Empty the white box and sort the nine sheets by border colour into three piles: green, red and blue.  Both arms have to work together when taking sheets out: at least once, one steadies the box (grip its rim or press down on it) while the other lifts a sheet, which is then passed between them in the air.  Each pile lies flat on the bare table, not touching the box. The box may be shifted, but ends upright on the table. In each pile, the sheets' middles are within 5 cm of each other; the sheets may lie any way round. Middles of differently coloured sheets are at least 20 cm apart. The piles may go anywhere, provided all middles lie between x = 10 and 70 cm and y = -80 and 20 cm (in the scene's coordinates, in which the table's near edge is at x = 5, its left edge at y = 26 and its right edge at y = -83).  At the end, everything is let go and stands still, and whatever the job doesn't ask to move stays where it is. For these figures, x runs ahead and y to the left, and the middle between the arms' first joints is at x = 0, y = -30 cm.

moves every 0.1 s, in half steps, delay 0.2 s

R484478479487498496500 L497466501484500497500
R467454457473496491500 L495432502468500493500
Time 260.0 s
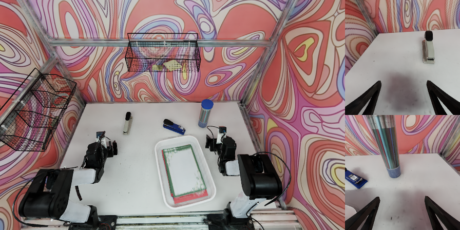C551 R566705374492536593600505507092 L412706361484544588599509513092

R442426427453496486500 L490404506448500488494
R424414405438494481500 L486410497430498484494
R423464380418496476491 L488482474404498478485
R433524354399500469491 L493542450387500476488
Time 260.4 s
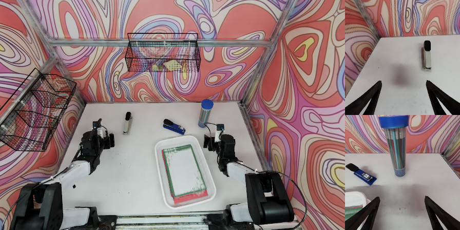C551 R558693369489544589599503511092 L411688367484550585599509513088

R441568333387502463488 L497576438383500474483
R448570328390502462492 L498570432388500474489
R458562335399506462489 L500548436410500479490
R463550342406506461493 L504528442433500483495
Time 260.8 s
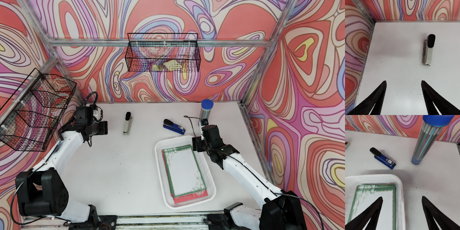C551 R540686353488574566598498520078 L408685370489582557599505511068

R480530372427508467494 L507520444454500489500
R495516402446508474500 L507514454470500492500
R513506433466510483500 L504508469483498494500
R515500456478508489500 L502504481489498495500
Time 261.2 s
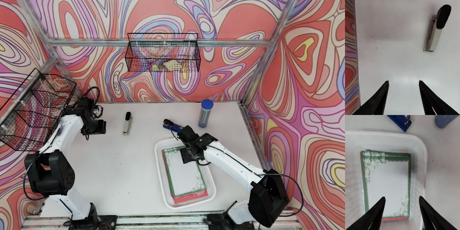C551 R529693335501596529596491525068 L407688366495595530599502510061

R512496475487506494500 L501502489493498496500
R506494483493502496500 L499500493495498497500
R503494488
R503494490
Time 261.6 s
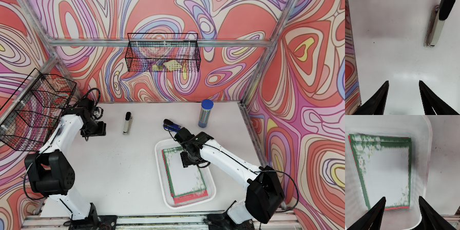C551 R530694329506598520597489523068 L408689363496597525599501510061

R501494494
R500496496
hold
hold
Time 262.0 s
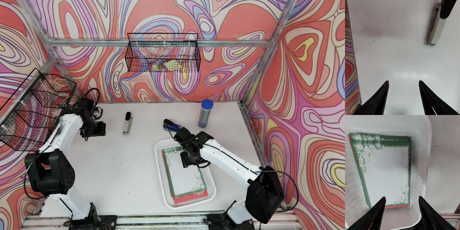C551 R530693329507598519597489523068 L408689362497597524599501511061

hold
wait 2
R493530505503498495500
R485562508503494488500
R489592508503494486500
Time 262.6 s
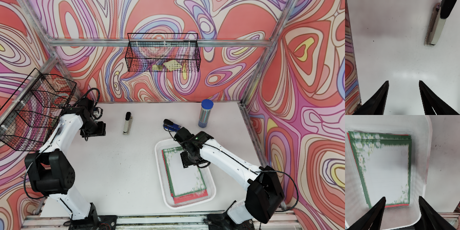C551 R530693328507598518597489523068 L408689362497597524599500511061

R497608510505496489500
R503582512507500495500
R500552518511502501500
R495532520512502503500
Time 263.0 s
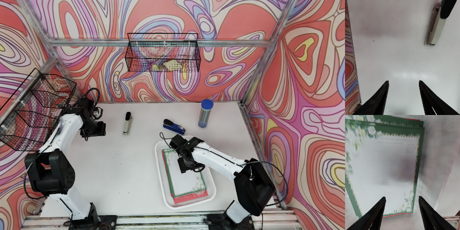C551 R529707327513598515595483527068 L408689362497597524599500511061

R499530515511500501500
R505532509505500498500
R506534505
R507526504
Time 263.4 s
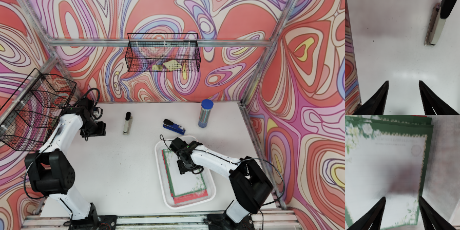C551 R528712328511598518595484526068 L408689362497597524599500511061

R510518503
R512518499
R515518496501500494500
R515518496501500494500
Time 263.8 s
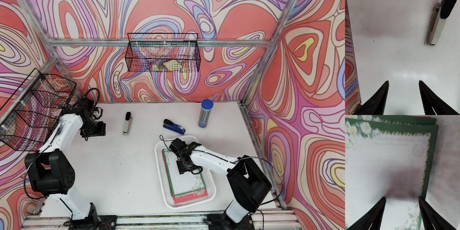C551 R527714329510598519595485526068 L408689362497597524599500511061

R516518494499500493500
R516516494499500493500
R517516493499500493500
R517516493499500493500
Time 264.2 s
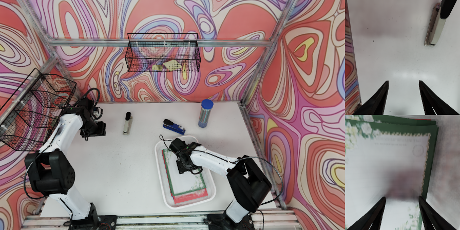C551 R527714330509598520596486526068 L408689362497597524599500511061

R517516493497500492500
R518516491497500492500
R518516491497500492500
R518516491497500492500
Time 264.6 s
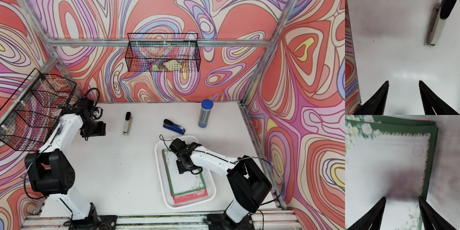C551 R527714330509597521596486526068 L408689362497597524599500511061

R513514491495500496500
R510510489496500498500
R506512487495500502512
R502512487493500505512
R496516485490500511517
R490518480489500514510
R485518477487500518506
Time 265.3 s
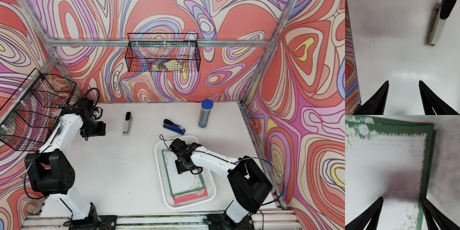C551 R526714331508597522596487526081 L408689362497597524599500511061

R483518476487498518500
R491516478486498515500
R499514479488498512500
R511514481488500505490
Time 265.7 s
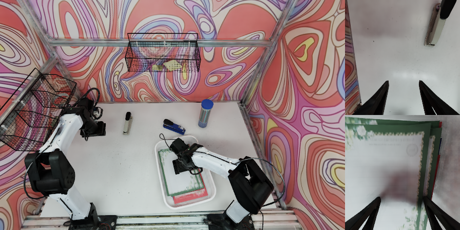C551 R522715330498598521597496526088 L408689362497597524599500511061

R519512485490498502490
R521506484496498480494
R521500484501498462500
R524494487506500447495
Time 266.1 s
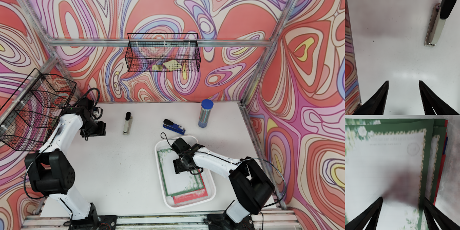C551 R521715330493598519597502525080 L408689362497597524599500511061

R524492487507502439495
R528494487507504439492
R531496486507506439494
R533500487504506451491
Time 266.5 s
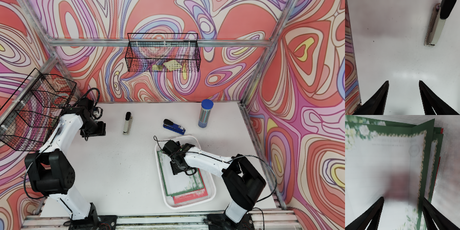C551 R520713330511596524595482527074 L408689362497597524599500511061

R537504489501506461493
R539512488494506484490
R536518486488504505493
R531522486482504527490
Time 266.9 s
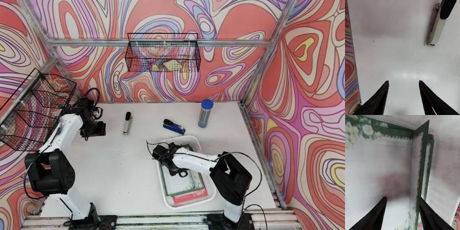C551 R519712329528591529590465525062 L408689362497597524599500511061

R523526485476502544493
R507526486475498552490
R493524483474492554494
R486520482478490540492
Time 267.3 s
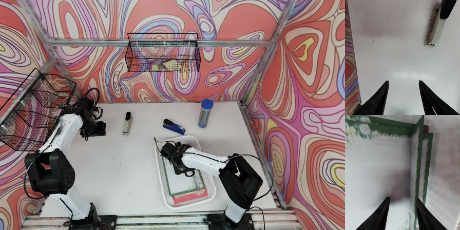C551 R524714330517595525595477522050 L408689362497597524599500511061

R486514482482490527494
R498510486489490513491
R515510487491492505493
R521508488493494501475
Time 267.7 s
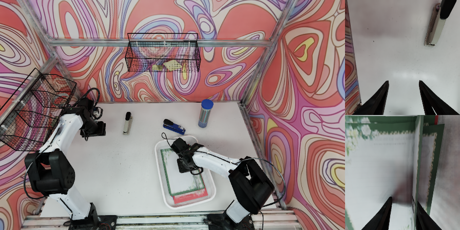C551 R524715330499598519597497522040 L408689362497597524599500511061

R521504488491494500478
R516504486492494498474
R511502486492494498484
R510486485494496499500
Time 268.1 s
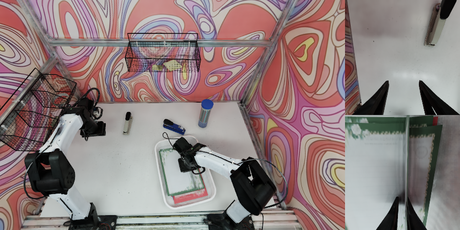C551 R525715330497598519597499524010 L408689362497597524599500511061

R510474485492496498500
R510436485492496503500
R509400486491496505500
R508358493492498521500
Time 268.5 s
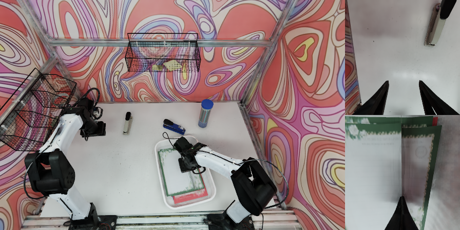C551 R525714330497598517597499525001 L408689362497597524599500511061

R507334499493498532500
R513328491489496541500
R511332481485494544500
R509350473483490543500
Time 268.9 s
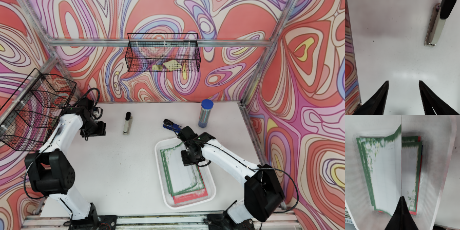C551 R527695332489598515597507523001 L408689362497597524599500511061

R504362469484490541500
R499406466488488530500
R494444466490490520500
R494474471492490512500
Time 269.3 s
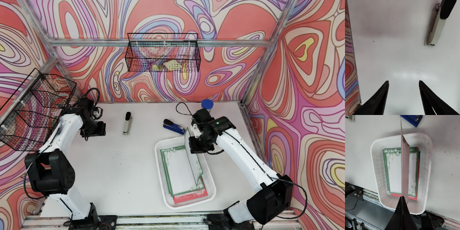C551 R529673333471595511594526521001 L408689362497597524599500511061

R494480479497492510500
R494478490500494509500
R494478495503496508500
R495478497505496507500
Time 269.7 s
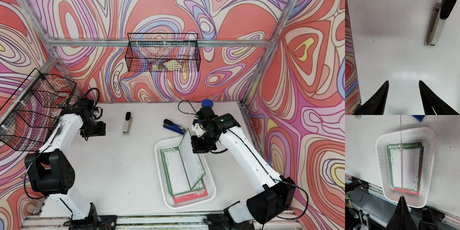C551 R529671330468594506593530521001 L408689362497597524599500511061

R496484500505498504500
R498488499
R500490500
R500494500
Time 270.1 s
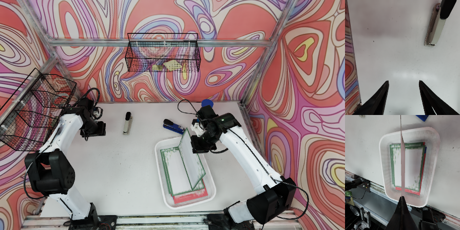C551 R528669329465594505592533523001 L408689362497597524599500511061

hold
hold
hold
hold
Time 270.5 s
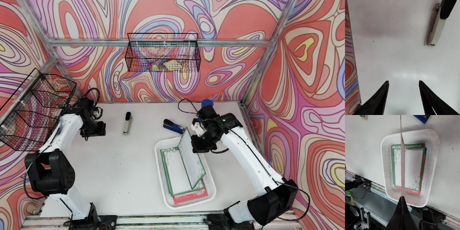C551 R528668329465593506591533524001 L408689362497597524599500511061

R473492482499504502500
R443482461501508503500
R404468433500514504500
R380456422501522507500
R362462433501530507500
R353474451501538507500
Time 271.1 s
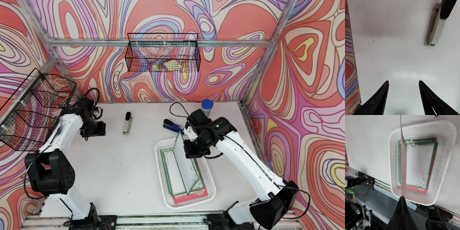C551 R518665320463593505590534526001 L408689362497597524599500511061

R342502483498540504500
R331528509497540501500
R327548531500536500500
R323552538504530502500
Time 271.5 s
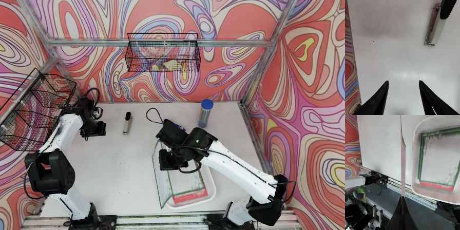C551 R493659308460591507590538520001 L408689362497597524599500511061

R324552541505526504500
R324550541505524504500
R326554538505522507500
R330560533505520507500
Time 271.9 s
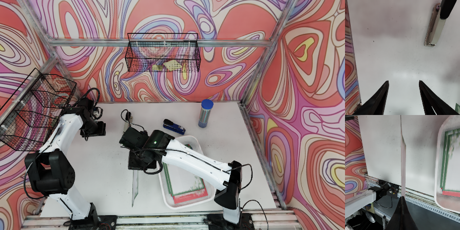C551 R465666311460591510592539510001 L408689362497597524599500511061

R368586525504518502500
R403614517503516499500
R487638509497512479500
R528632511499510475500
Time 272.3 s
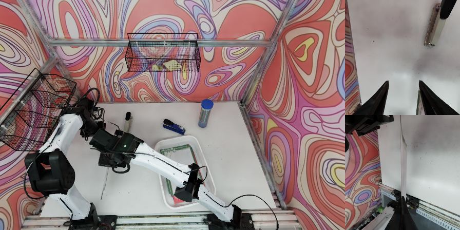C551 R436672316451586515587549506001 L408689362497597524599500511061

R562608515503508479500
R565552523511506496500
R560532527515504501500
R558542533517504497500
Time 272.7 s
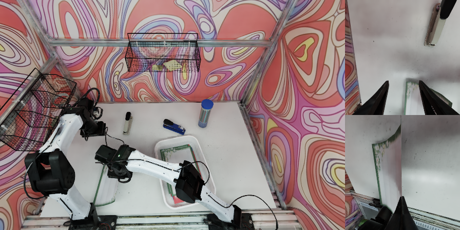C551 R445700313473596508596527501001 L408689362497597524599500511061

R551570532515502487500
R553598524513500478500
R546590520511500477500
R540580519511500478500
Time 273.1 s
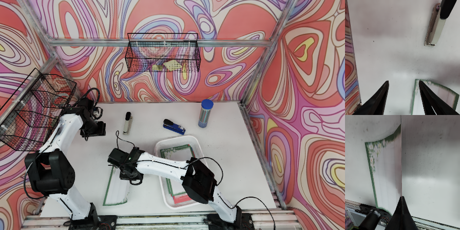C551 R456707314478597511597522501001 L408689362497597524599500511061

R526558519510500485500
R520548519509502486500
R517542515506502487500
R516540512505502489500
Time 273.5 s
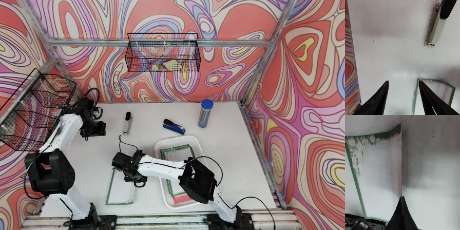C551 R460714315483598513599517502001 L408689362497597524599500511061

R517540511503502488500
R517540511503502488500
R515536510503502488500
R513526506502500492500
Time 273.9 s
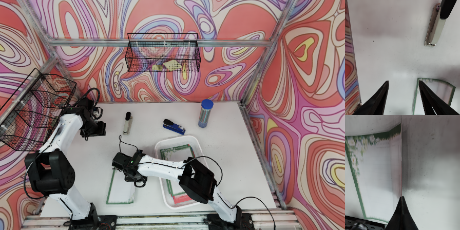C551 R460715316484598515599516502001 L408689362497597524599500511061

R505510503
hold
hold
hold
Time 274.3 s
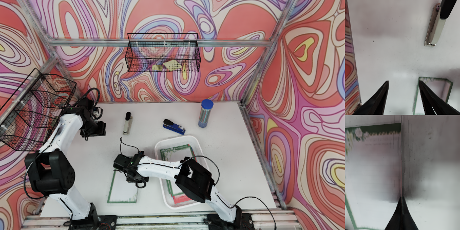C551 R462719317488598516599511502001 L408689362497597524599500511061

R500496500
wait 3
R499496497
R499496497
R499496497
R501492498500500500523
R504488497500500500523
R507474499500500500540
R512462499500500500527
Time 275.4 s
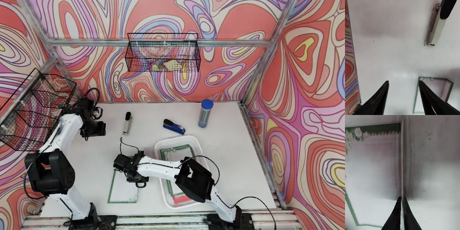C551 R462719317488598516599511502014 L408689362497597524599500511061

R512430499502500501528
R506398501501500503515
R519356507503498504512
R537330511503496504505
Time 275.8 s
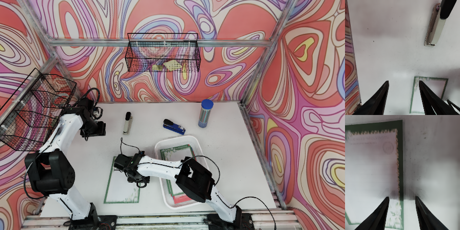C551 R464718316491599515600508502057 L408689362497597524599500511061

R596364518503490495500
R643408521503486486500
R675456521502482479500
R677478524502478477500
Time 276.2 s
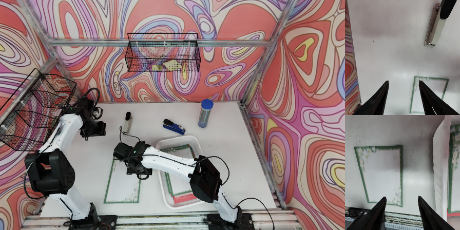C551 R470698320488598517599511504065 L408689362497597524599500511061

R665482527504474478500
R658478528507472481500
R652476530508472484500
R649478528506472483500
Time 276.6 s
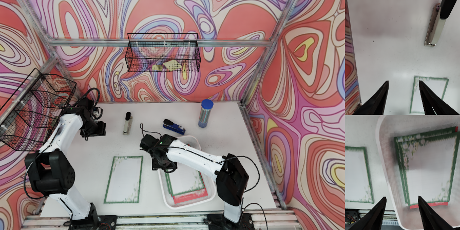C551 R499695324499599514599499510065 L408689362497597524599500511061

R616480523507474486500
R582484515505476489500
R542488505504482493500
R516490499502486496500
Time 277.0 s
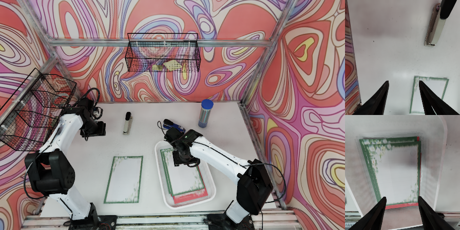C551 R522693329505598516598492518065 L408689362497597524599500511061

R505490498504492497500
R504490497
R504490497
R505490498
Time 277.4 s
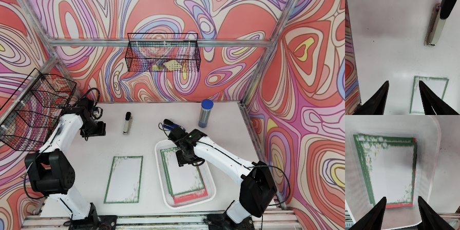C551 R525693329507598517596489524065 L408689362497597524599500511061

R504490497
R504494497
R501498498
hold
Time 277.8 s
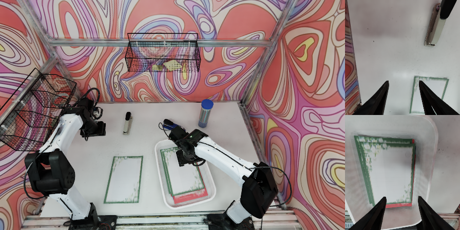C551 R526692330507598519596489524065 L408689362497597524599500511061

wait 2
R505534504499500497500
R509566509499498493500
R508600511501498494500
R498614519
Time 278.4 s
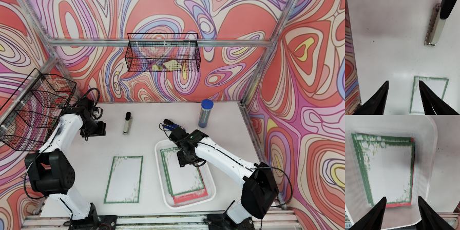C551 R527694328508598517596487525065 L408689362497597524599500511061

R489592523
R483562525506500505500
R482536529508500506500
R486532524506502505500
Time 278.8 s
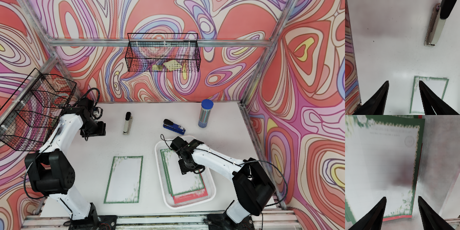C551 R529709327513598515595484527065 L408689362497597524599500511061

R492536516
R497538512
R497528510
R497520510
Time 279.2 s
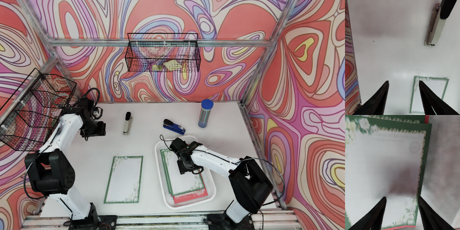C551 R528713329510598518595485526065 L408689362497597524599500511061

R497514510
R498514508
R499514506
R500512504
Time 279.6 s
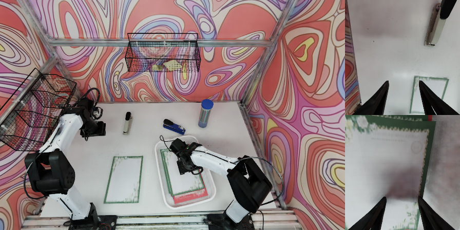C551 R527714329510598519595486526065 L408689362497597524599500511061

R501512503
R502510501
R503510499
R504510497
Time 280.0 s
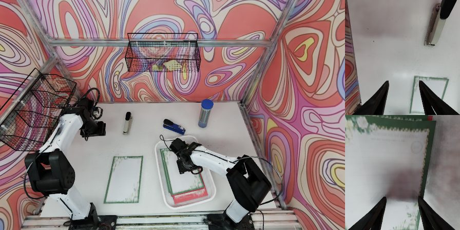C551 R527714330509598520596486526065 L408689362497597524599500511061

R504510497
R504510497
R504510497
R504510497
R504510497
R504510497
R500510496
R498512495496500500500
R494512495495500502514
R491512491496500505514
R482514487493500510517
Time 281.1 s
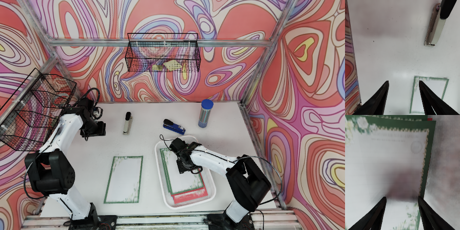C551 R527714331509598520596486525068 L408689362497597524599500511061

R476516481489500514511
R471518477487500518506
R468520473486500520500
R477518473486498515500
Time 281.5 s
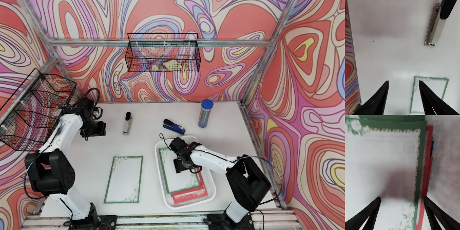C551 R524715332504598521596490525088 L408689362497597524599500511061

R487516476488500512500
R498514477488500507493
R503516479490498506493
R507514481491498505487
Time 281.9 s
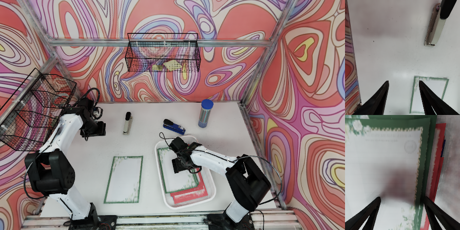C551 R522715331498598519597497525087 L408689362497597524599500511061

R510514480490496502490
R509508478494496484494
R510502476500496464500
R506498478504496451495
